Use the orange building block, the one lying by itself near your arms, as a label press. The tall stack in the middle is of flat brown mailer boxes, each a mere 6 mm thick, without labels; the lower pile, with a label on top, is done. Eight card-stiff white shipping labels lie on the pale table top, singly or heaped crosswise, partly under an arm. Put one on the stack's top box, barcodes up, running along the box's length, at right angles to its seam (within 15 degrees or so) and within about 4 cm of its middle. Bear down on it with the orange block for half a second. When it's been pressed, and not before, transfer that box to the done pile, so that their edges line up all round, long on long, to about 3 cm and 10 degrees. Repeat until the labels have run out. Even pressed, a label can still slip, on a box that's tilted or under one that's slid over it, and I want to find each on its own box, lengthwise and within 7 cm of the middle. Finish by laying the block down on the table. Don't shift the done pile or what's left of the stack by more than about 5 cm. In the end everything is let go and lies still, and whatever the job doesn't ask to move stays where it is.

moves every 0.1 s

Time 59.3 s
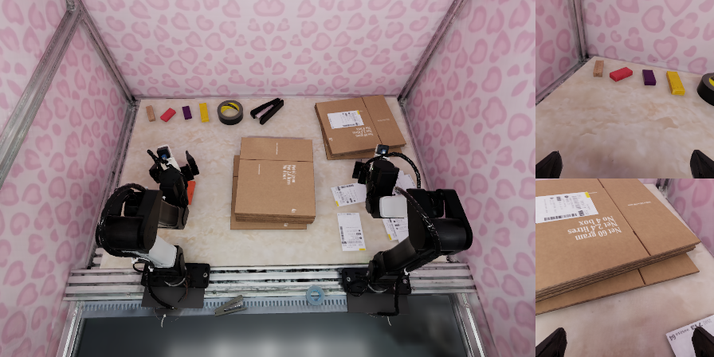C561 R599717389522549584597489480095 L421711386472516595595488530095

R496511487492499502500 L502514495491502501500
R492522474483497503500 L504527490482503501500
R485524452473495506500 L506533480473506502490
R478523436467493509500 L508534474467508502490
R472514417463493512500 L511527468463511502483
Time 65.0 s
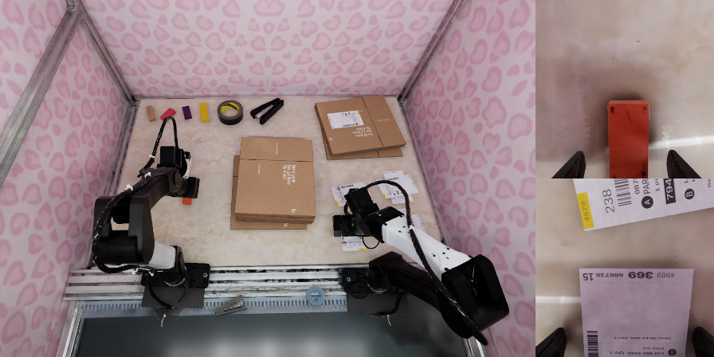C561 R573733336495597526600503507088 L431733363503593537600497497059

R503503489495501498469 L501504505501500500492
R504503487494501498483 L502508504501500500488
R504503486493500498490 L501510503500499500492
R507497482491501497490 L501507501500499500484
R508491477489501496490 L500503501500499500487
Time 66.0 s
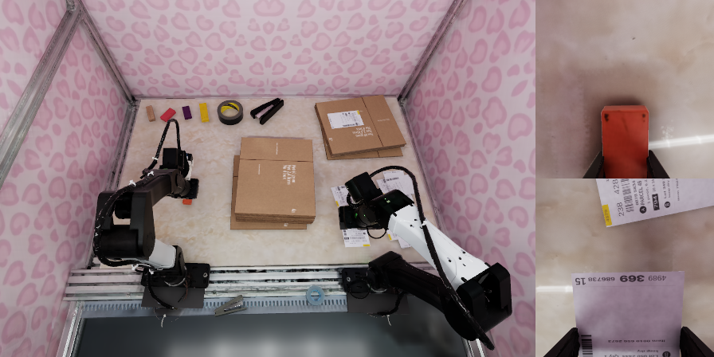C561 R570714336496598519600503505074 L432736363504593537600497496029

R460441533503506500490 L499500501500499500491
R449462540502506500490 L499502498499499500483
R441476546503507500490 L499503495497499500483
R438488548502507499490 L500495488494499501484
R436491549502506499490 L501487481491499501490
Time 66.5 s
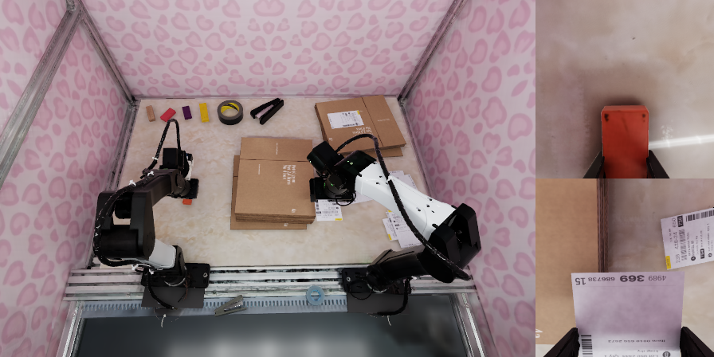C561 R547704352498598517600502504074 L432736362504593535600497496029

R435491550503505500490 L501461482491497501490
R435491549503505499490 L502437486492496501490
R437493546503504499490 L510423506500493501490
R439495543502503498490 L517425515503490502490
R454496533502502498490 L536452519502490501490
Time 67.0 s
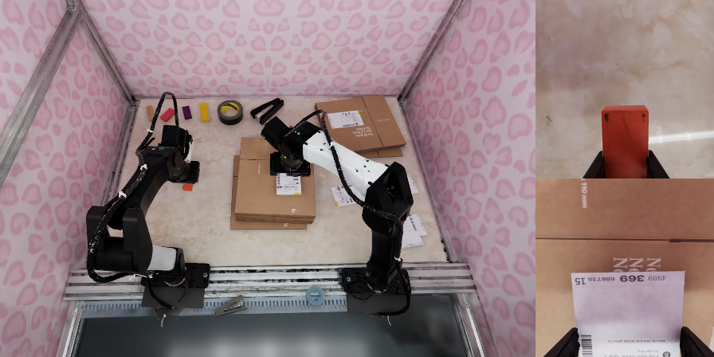C561 R518704373496598520600504502074 L439712367504593537600497499029

R466495524503502499490 L548473523501490501490
R484494510502502498490 L545492519499494501490
R492492504502502499490 L534497514499497502490
R497493501 L514494508500496502490
R498495500 L502491506502496502490
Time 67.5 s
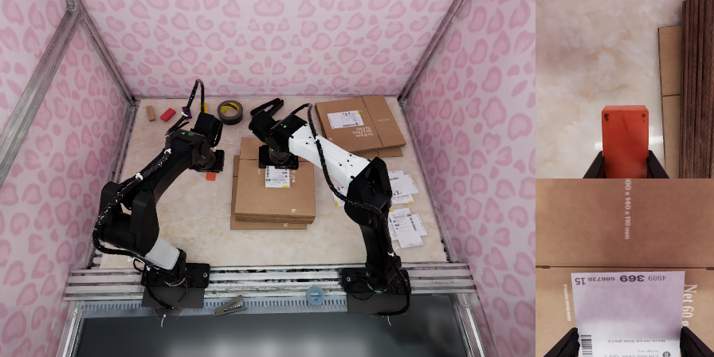C561 R512705378496598520600504501074 L456710373504593535600497498029

R498495500 L496492504502496502490
R498494500 L495493502501497502490
R498495500 L495493502501498502490
R498495500 L496493502501498502490
R498495500 L496494502
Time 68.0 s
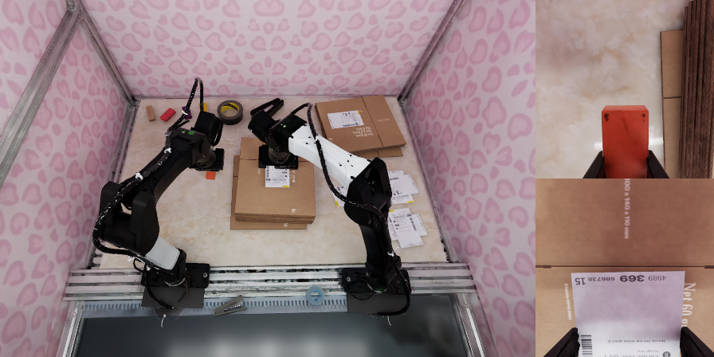C561 R512704378496598521600504500074 L455709374502593536600498500029

R498497500 L497496502
L498498500
hold
hold
hold
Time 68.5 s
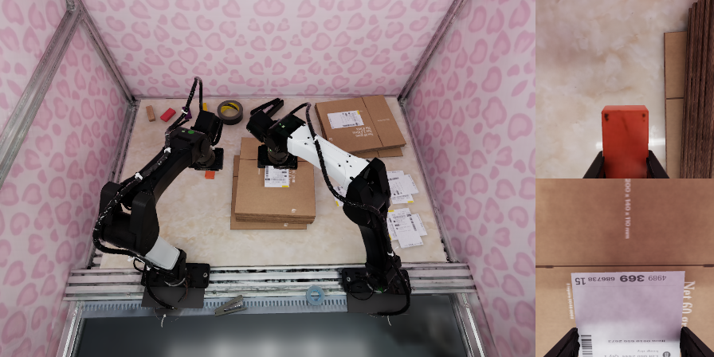C561 R512703377497598522600503500074 L455708373501593536600499501029

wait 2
R497505507502499501490
R495510512503499502490
R496520514
R499529513
R503530507499500499490
R505525503
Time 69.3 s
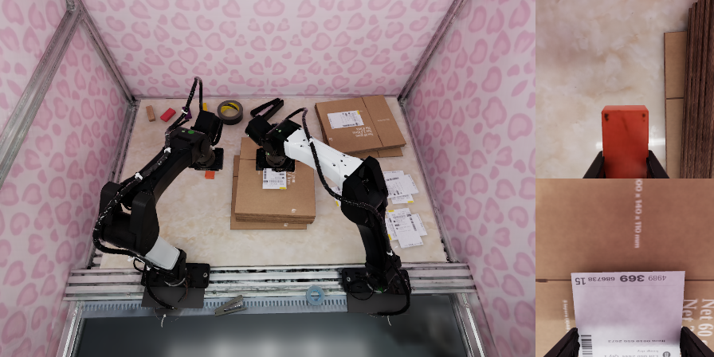C561 R510710379497597522600503500074 L455708373501593536600499501029

R505515503499500499490
R505508502
R505504501499500499522
R506505500499500499522
R507499499498500498515
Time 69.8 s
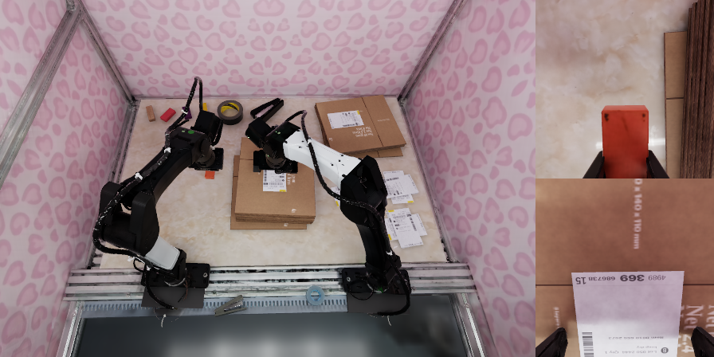C561 R510712379498598522600502500094 L455708373501593536600499501029

R508493498
R503487497498499501500
R498483496498499504500
R499477491495498515490 L500499501501499500490
R500470486492497525490 L500499501501498500490
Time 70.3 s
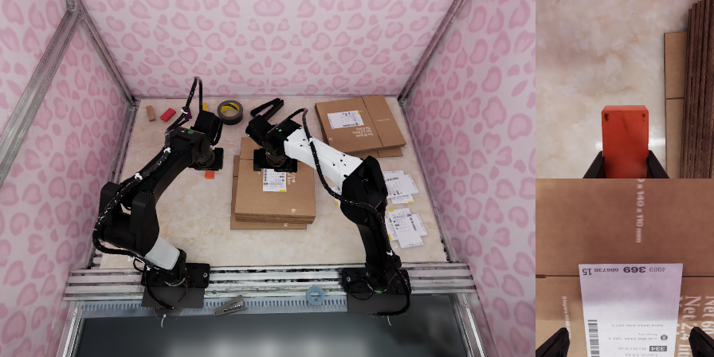C561 R510710377494598518600506500088 L455708374501593536600499501029

R516465485490497539471 L508500500500496500490
R527459488489497550477 L516501500500494500490
R538462492494496556471 L539502498500494500490
R540466495500495558482 L558507495498495501490
R542474491509493558482 L572512492496496502490
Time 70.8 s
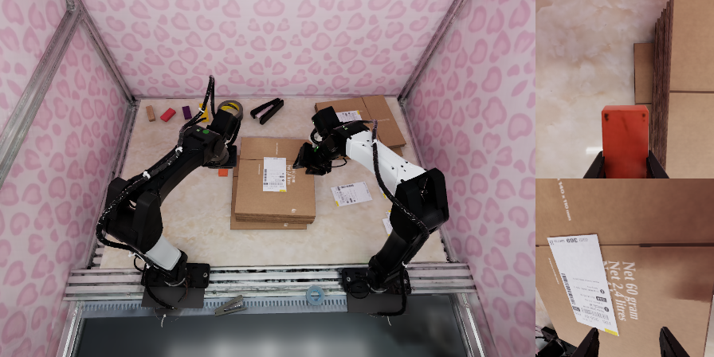C561 R533705373447584507583554486043 L469706374502592540600496504029

R543475490517493557491 L574515491495496503490
R540479493523495553490 L572515492496496504490
R537480497526497549494 L571514493497497504490
R521488502525497541500 L559518494498498504490
R509495504523497535500 L547523495498499504490
